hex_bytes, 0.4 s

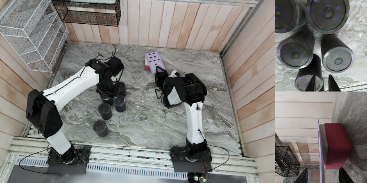R 135 816 618, -26 8 96, 2 100 -8, 45. L -123 732 389, 6 100 6, 97 -5 -24, 19. Camera 871, 1 87 49, 100 -1 0

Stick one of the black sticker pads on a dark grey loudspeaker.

7EA804802800800800879800800800800800800CD0
